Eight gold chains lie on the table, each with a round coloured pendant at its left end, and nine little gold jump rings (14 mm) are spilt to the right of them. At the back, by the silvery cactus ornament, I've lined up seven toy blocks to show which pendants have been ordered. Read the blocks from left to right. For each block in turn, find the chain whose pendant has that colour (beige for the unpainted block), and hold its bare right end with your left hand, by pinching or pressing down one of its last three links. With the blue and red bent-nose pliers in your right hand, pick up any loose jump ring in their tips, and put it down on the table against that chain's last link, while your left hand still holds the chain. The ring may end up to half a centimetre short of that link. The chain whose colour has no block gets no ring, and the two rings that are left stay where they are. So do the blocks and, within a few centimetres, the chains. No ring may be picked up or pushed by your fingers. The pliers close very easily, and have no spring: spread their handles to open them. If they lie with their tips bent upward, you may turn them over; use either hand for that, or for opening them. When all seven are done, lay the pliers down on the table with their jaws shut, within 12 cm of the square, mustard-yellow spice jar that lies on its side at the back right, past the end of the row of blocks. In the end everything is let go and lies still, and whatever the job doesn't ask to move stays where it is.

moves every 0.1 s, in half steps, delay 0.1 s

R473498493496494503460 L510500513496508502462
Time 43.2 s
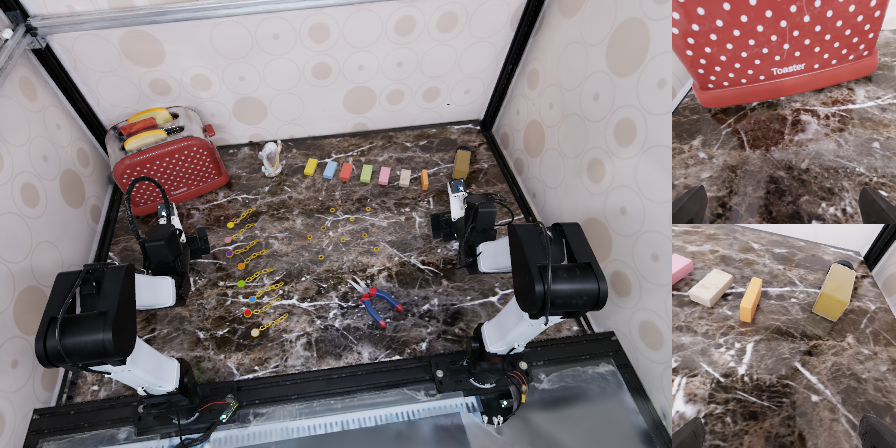C556 R571702397500550586598481510093 L399698383471543585596512527093

R443496487493488505460 L519500526494518503462
R420492476489484507460 L527498540491526505480
R411484471491482509460 L533498544489530505500
R417482468489486511460 L539502543487534505500
R446488477491492509476 L533506530489528505500
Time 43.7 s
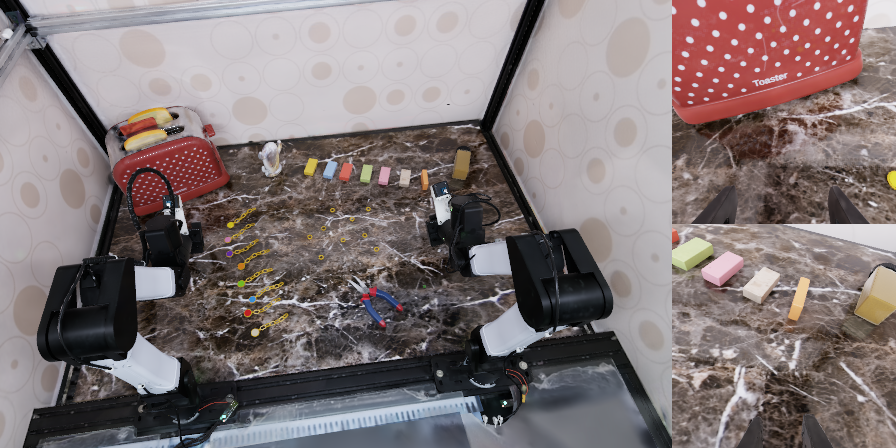C556 R559701393489554583596484522015 L402696388478545586597514518056

R447490473487492508494 L533510526489528505500
R443488469487492507500 L537512527487530505500
R424480461487488508500 L540506535487534505500
R443478471491492507500 L535502528492528503500
R452482466489492507500 L537504525492530503500
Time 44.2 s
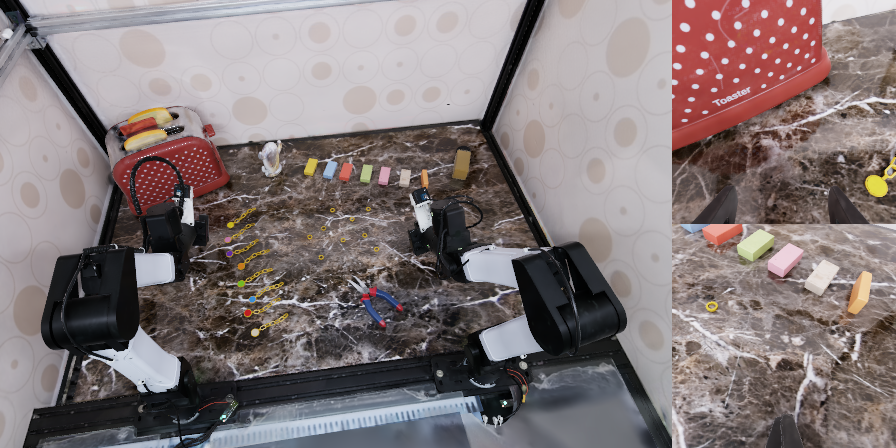C556 R545701386479561577594490534000 L407697394490550586599517502056

R453486458487492505500 L540510523490532503500
R438484446485488504500 L545510530490536503500
R450482462489492505500 L537506525492530503500
R459484457488494503500 L540508521492530501500
R462488449486492500500 L542510519492532501500
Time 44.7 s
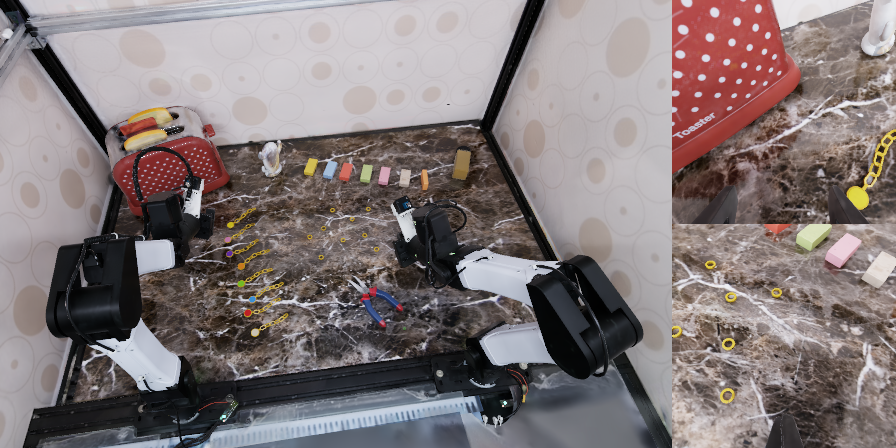C556 R534701376470566569590495544000 L412697399502553585597518486056

R452486434484488500500 L547510524490536501500
R464484451488492501500 L540508517492530501500
R472488448486494498500 L542508515492532499500
R475490439484492496500 L545510513492534499500
R469490424484488496500 L550512518492538499500
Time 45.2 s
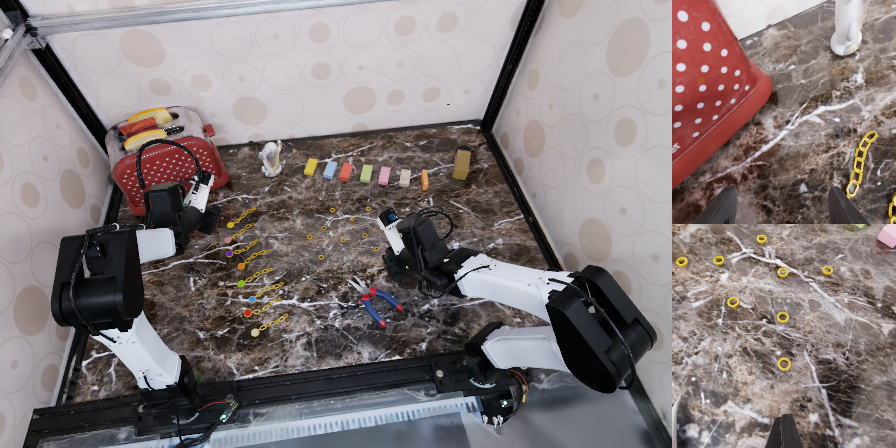C556 R526701365465573559585498553000 L417698403515557581594518470056

R477488443488492497500 L543510513494532499500
R487492440487494494500 L545510509492532497500
R492494435485494490500 L545512509493534495500
R490492418483488490500 L551512512493538495500
R495490439487492492500 L543512507495532495500
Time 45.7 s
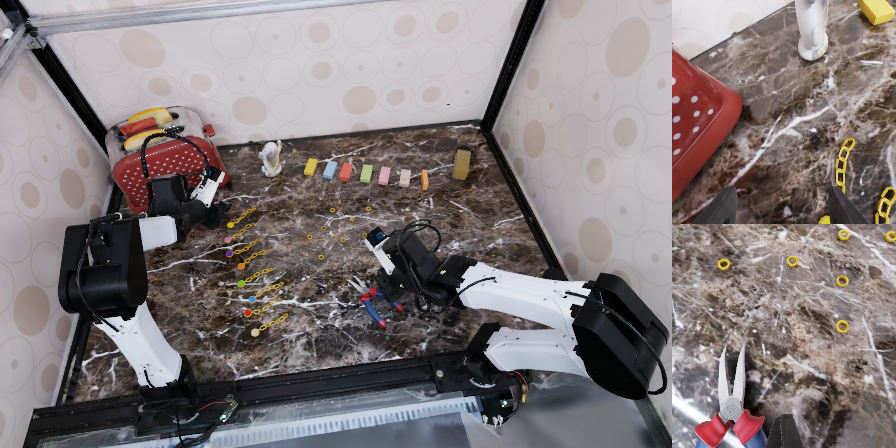C556 R521702350462580547578500562000 L422699407528560575587517454056

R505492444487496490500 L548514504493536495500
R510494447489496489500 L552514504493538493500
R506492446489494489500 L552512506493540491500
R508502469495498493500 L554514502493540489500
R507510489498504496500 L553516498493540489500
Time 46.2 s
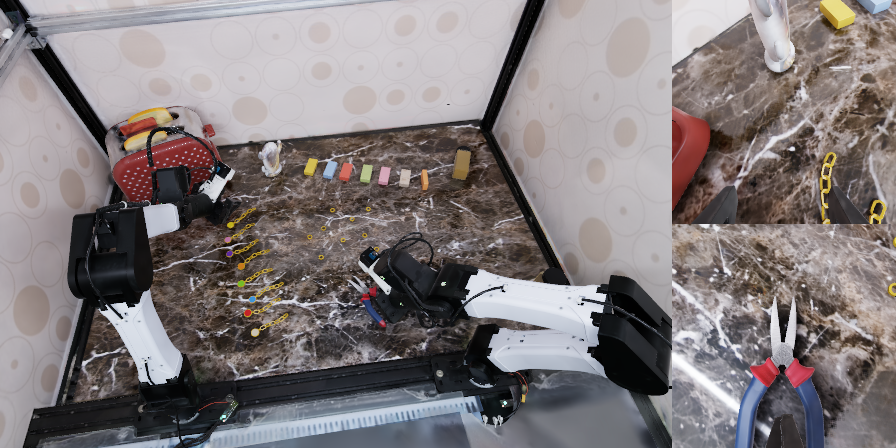C556 R520703338464585537572501569000 L428701410542561567578513439056

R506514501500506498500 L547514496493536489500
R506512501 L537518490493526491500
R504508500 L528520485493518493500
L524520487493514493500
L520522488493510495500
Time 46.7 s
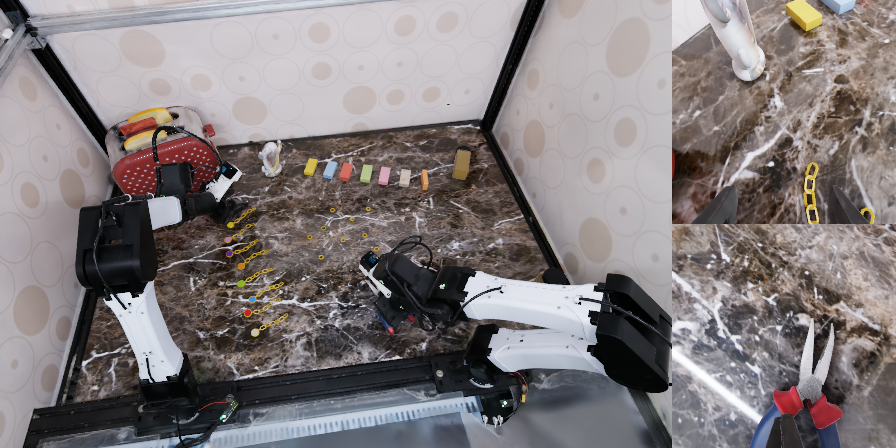C556 R521705337465586536573501568000 L432703411552561559570509429056

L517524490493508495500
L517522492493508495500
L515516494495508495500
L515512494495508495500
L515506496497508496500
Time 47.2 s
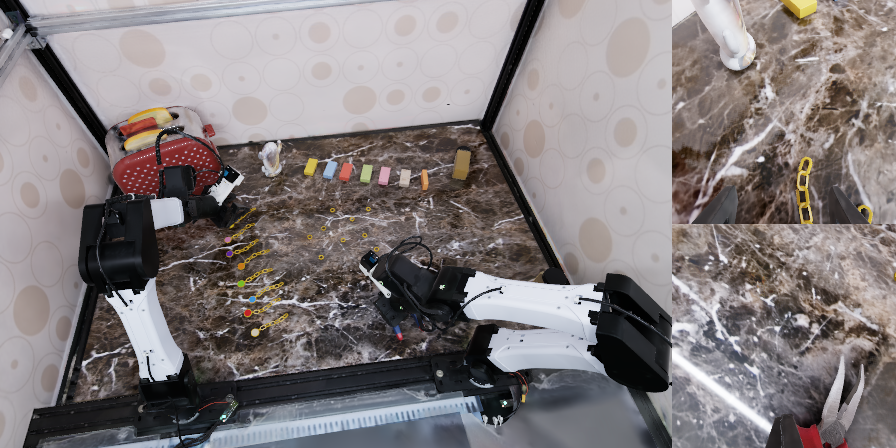C556 R521705337465586537574500568000 L433707410553563557569507428056

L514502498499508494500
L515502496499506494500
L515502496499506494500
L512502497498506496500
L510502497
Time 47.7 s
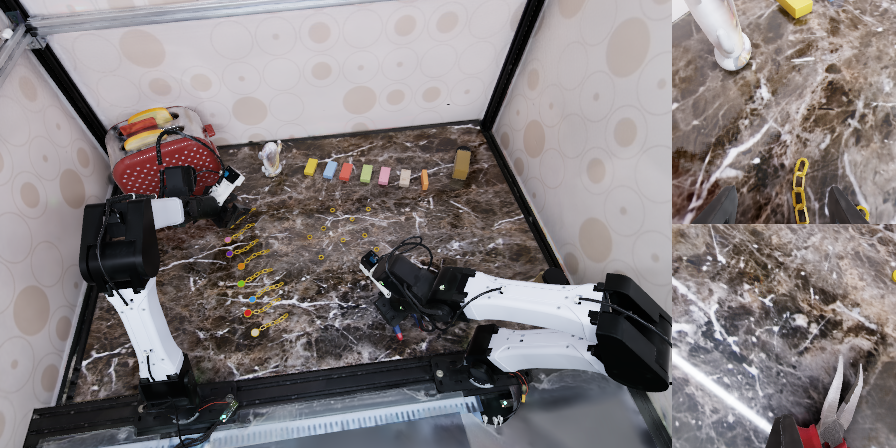C556 R521705337466586538574500567000 L434707410555562555568505427056

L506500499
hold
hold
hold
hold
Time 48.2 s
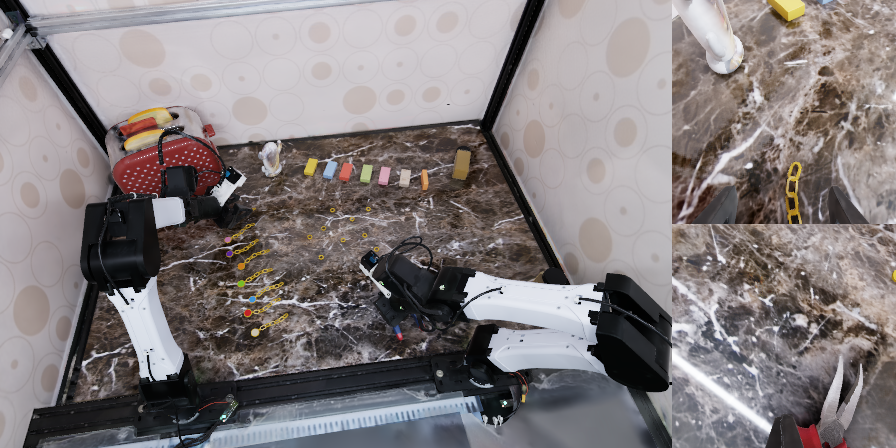C556 R521705337466586538574500567000 L435707409557562554566504425056

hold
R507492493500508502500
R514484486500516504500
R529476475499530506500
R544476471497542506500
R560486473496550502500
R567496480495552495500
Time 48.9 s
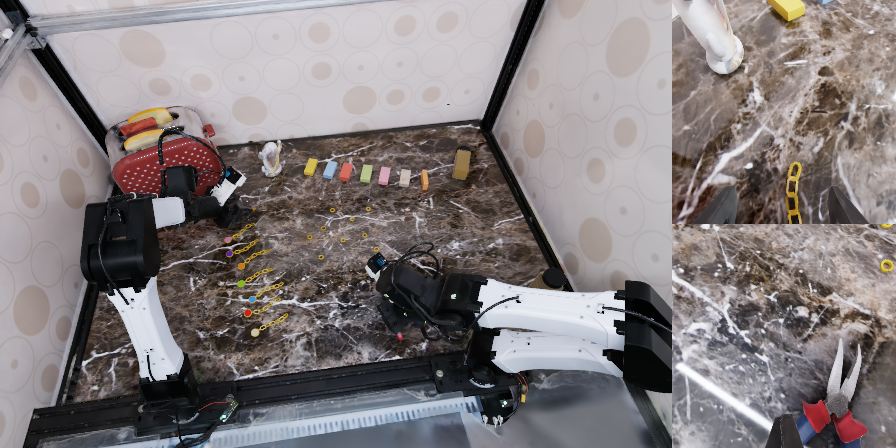C556 R523700333464584541580504560000 L435707409557562554566504425056

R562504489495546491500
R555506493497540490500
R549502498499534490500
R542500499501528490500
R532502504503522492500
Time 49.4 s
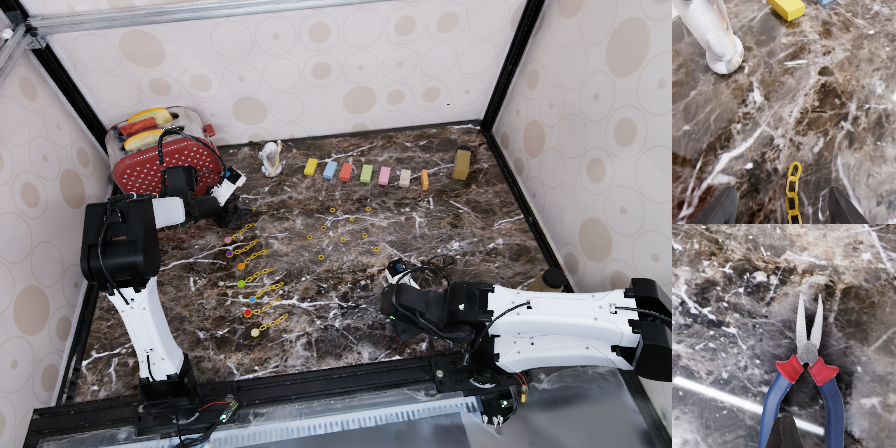C556 R531702329477586545591503541000 L435707409557562554566504425056

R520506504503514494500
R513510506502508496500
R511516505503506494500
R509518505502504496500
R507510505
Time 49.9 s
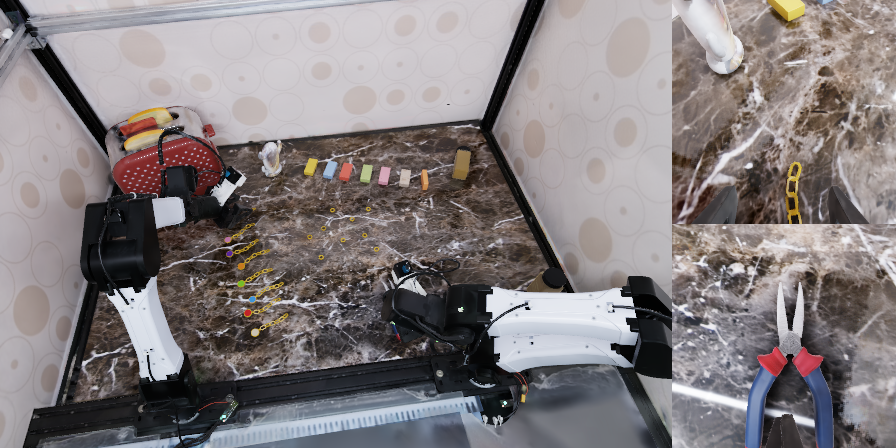C556 R533704329481587546594502535000 L435707409557562554566504425056

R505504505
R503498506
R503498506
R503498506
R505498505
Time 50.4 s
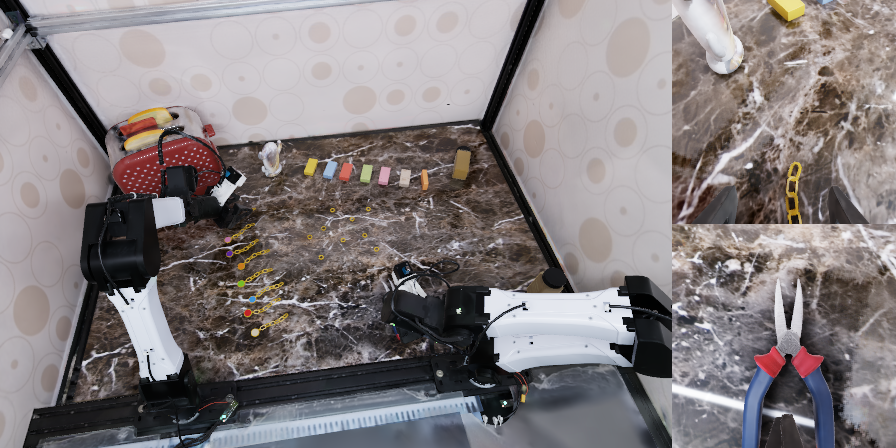C556 R534705329481586547594501535000 L435707409557562554566504425056

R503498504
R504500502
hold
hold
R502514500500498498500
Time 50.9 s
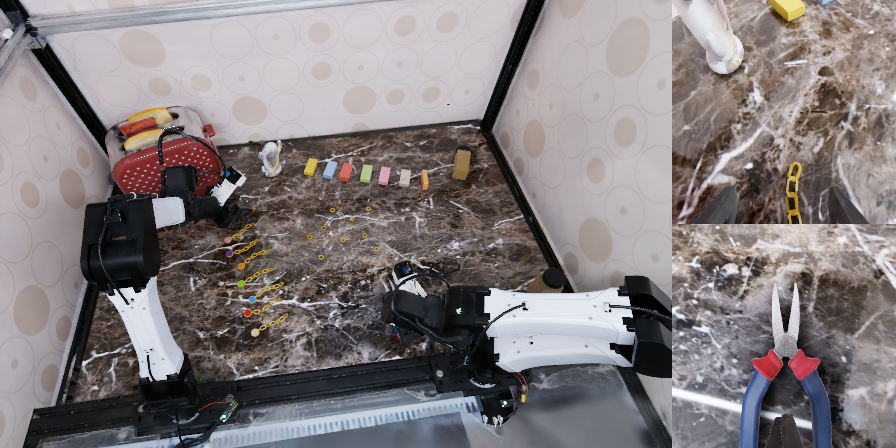C556 R534705329482586548594501534000 L435707409557562554566504425056

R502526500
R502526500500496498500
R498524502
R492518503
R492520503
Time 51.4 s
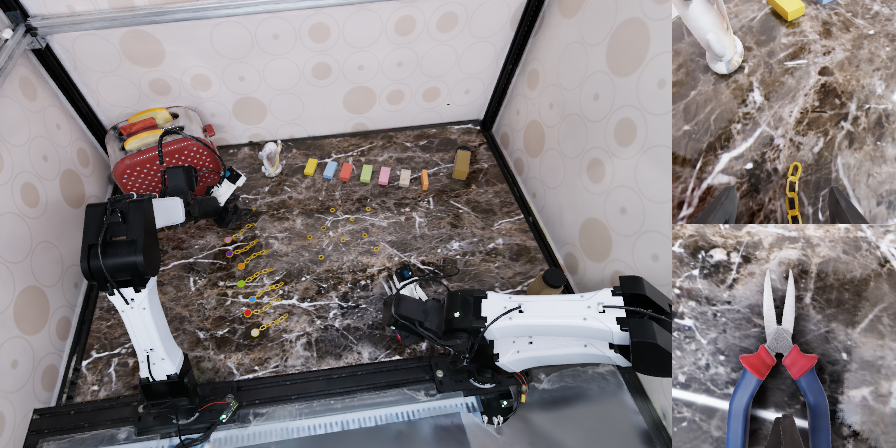C556 R535709329483586548594499534000 L435707409557562554566504425056

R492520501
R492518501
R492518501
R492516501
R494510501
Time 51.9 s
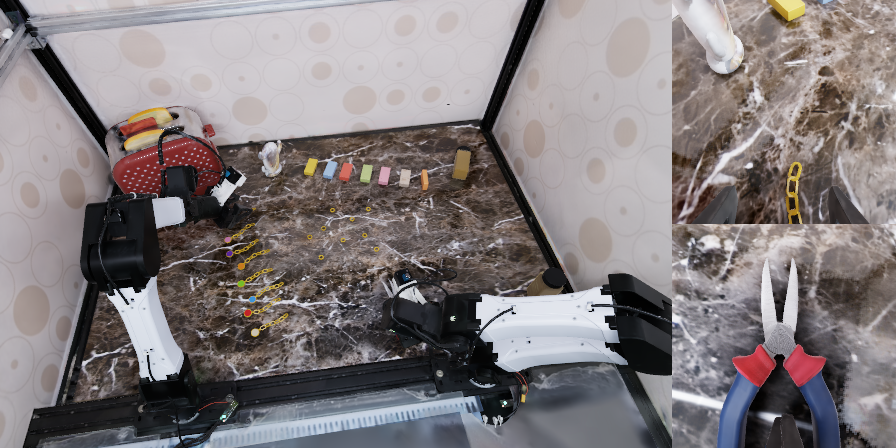C556 R535713329483586548594499534000 L435707409557562554566504425056

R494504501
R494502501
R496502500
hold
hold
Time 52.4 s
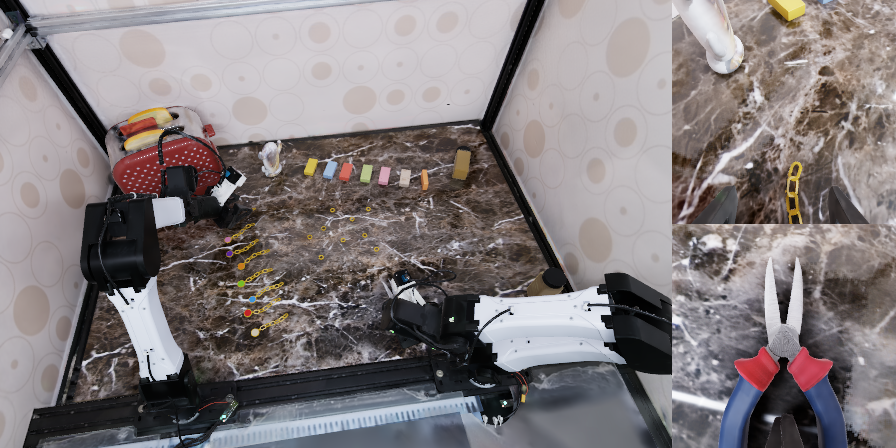C556 R534713329482586548594500535000 L435707409557562554566504425056

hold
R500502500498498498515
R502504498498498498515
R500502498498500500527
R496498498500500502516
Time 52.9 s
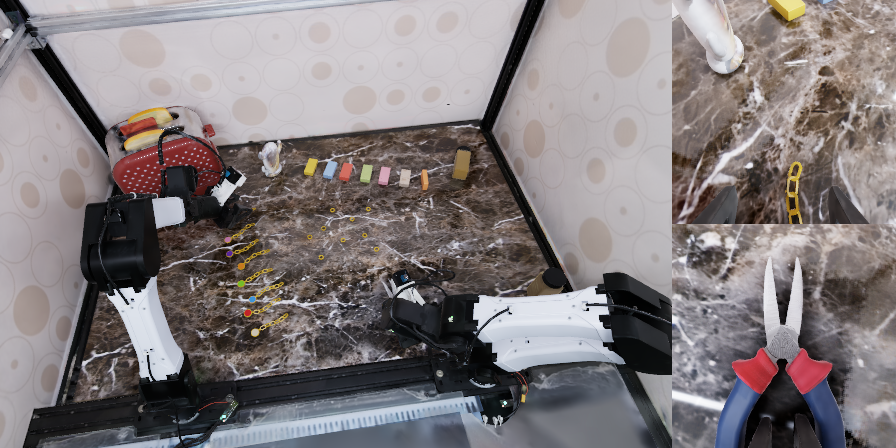C556 R535714330483586548593499536018 L435707409557562554566504425056

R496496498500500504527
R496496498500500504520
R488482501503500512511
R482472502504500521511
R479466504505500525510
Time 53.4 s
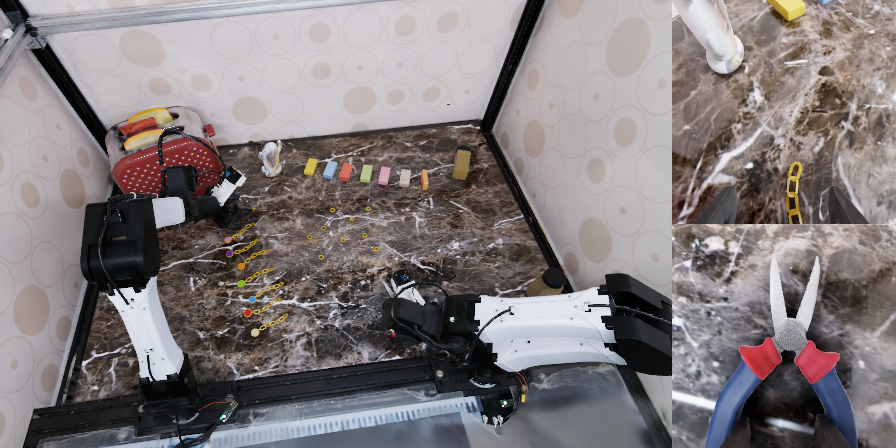C556 R534713330480585549593501536042 L435707409557562554566504425056

R482468502503500523505
R490482499501500512500
R494492497
R498498496
R498498496
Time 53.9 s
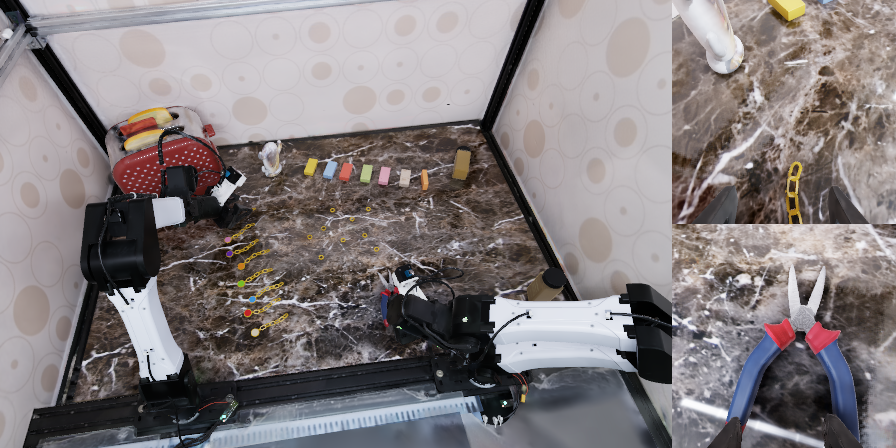C556 R531708331471581551593510536049 L435707409557562554566504425056

R498498496
R498498496
hold
hold
hold
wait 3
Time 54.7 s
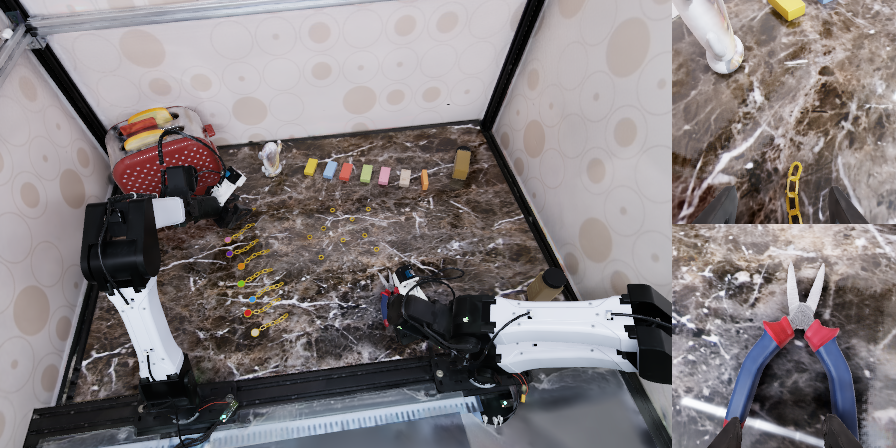C556 R532708330472581551593510536049 L435707409557562554566504425056

R496498502
R498500504500500500469
R497500508500502498469
R496504516497508490483
R497508524496514485500
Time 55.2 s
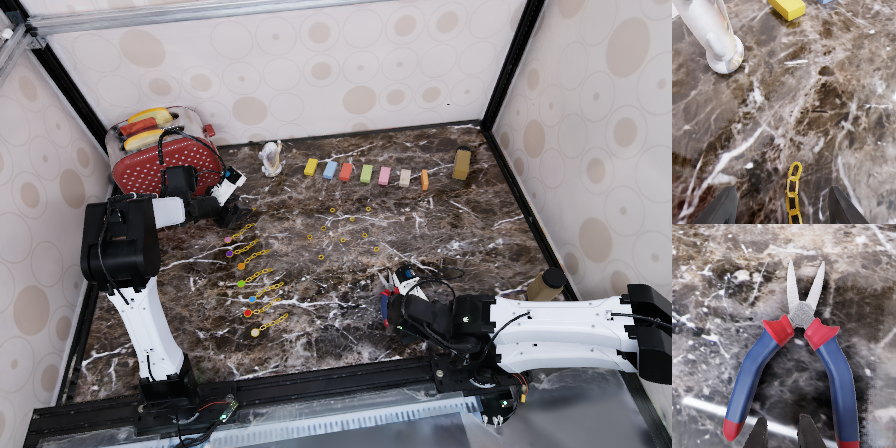C556 R532709330472582550593510535019 L435707409557562554566504425056

R492508529496516483500
R490506529497516488500
R489498523501512494500
R490500519502508500500
R492506515
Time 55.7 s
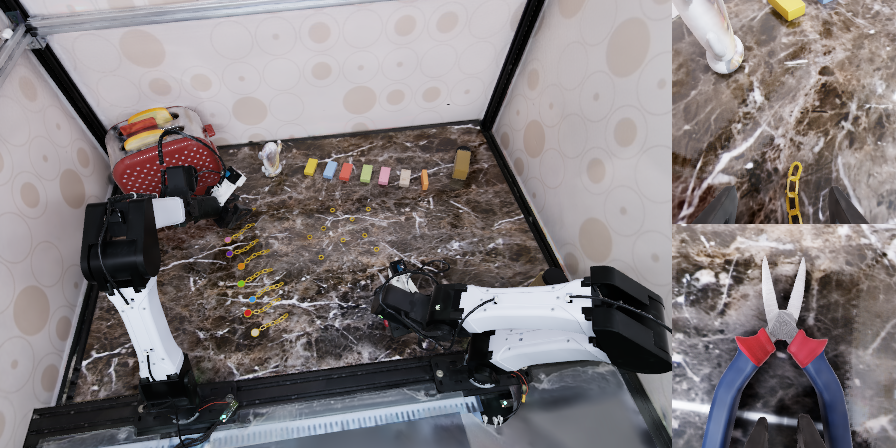C556 R532711334487587548596499527018 L435707409557562554566504425056

R494512515
R497512512
R501514508
R505516505
R508518503500498496514
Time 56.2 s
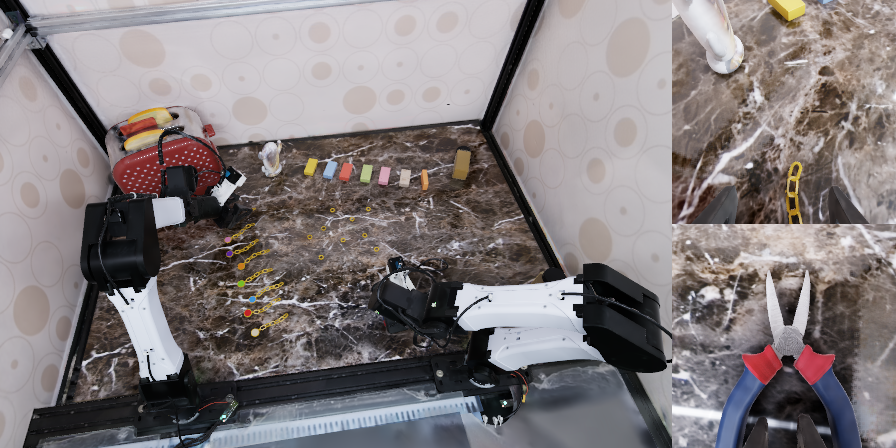C556 R530712336486586549597502524018 L435707409557562554566504425056

R508514501501498494514
R506510501500498496525
R506508501500498496518
R504508500500498496511
R506508501500498496510
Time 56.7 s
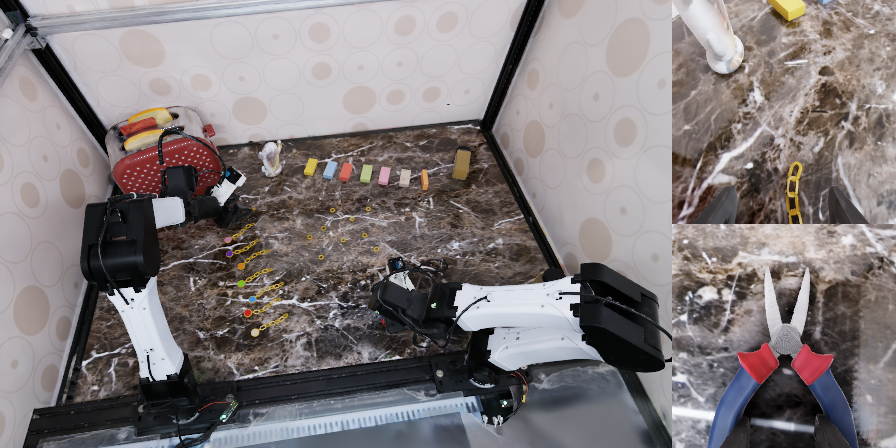C556 R530712336486586550597502524039 L435707409557562554566504425056

R506508501500498496510
R506508501500498496510
R508508499500498496510
R508508499500500496510
R508508497498500496510
